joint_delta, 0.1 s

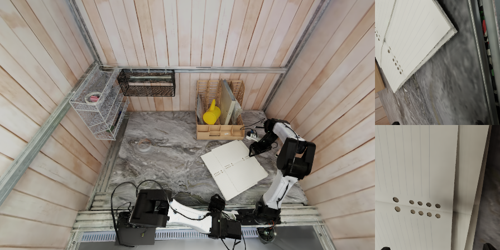R joints -16 112 87 -75 -12 -41, 321 -358 71, -13 26 -96, 38 -88 -29, 75. L joints -99 110 70 -38 -46 17, 64 -84 64, 70 -24 -67, -63 25 -74, 58. Camera -113 68 884, 63 -2 -77, -2 -100 1

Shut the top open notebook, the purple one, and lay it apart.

R498510490521500499499 L500500500500500500499
